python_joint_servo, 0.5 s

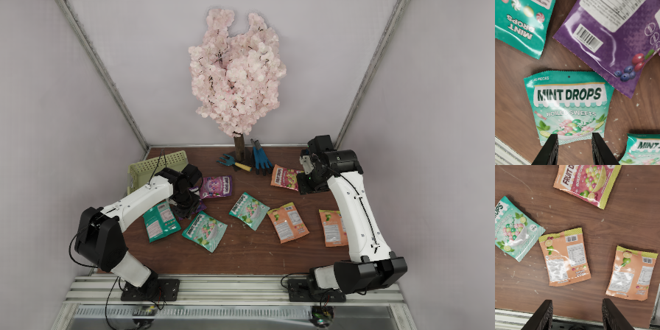R joints 8 80 97 -87 0 0, 274 -268 269, 32 4 -94, 14 -99 0, 47. L joints -26 93 73 -70 0 -88, 256 180 109, 0 -1 -100, 88 -47 0, 31. Camera -125 -71 871, 65 2 -76, 1 -100 -2
right.servo_j([0.136, 1.395, 1.688, -1.521, 0.002, -0.008])
right.gripper.move(0.047)
left.servo_j([-0.459, 1.617, 1.281, -1.227, 0.008, -1.537])
left.gripper.move(0.031)

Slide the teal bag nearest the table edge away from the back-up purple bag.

right.gripper.move(0.046)
left.servo_j([-0.467, 1.638, 1.263, -1.202, 0.006, -1.533])
left.gripper.move(0.030)
